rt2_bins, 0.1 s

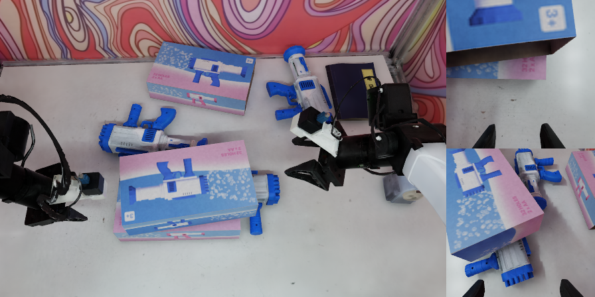R 340 -173 184, 25 76 -60, 95 -32 -2, 65. L 270 237 130, 4 -45 -89, -100 -4 -3, 41. Camera 20 -17 795, 49 -3 -87, -3 -100 2

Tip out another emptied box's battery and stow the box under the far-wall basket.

0 128 128 128 128 128 128 77 124 127 129 127 127 129 145
